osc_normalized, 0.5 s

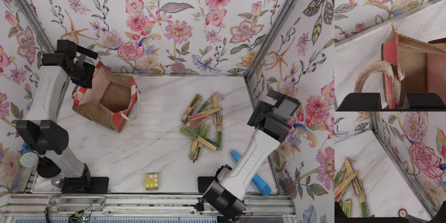R 171 -427 256, 62 -35 -70, -50 -87 0, 53. L 373 291 244, 50 -19 -85, -43 -90 -5, 6. Camera -198 -43 932, 54 -2 -84, -1 -100 2

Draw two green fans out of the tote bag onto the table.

[0.000, 0.000, 0.000, 0.000, 0.000, 0.000, -0.44, 0.072, 0.032, -0.211, 0.016, 0.183, 0.076, 1.00]
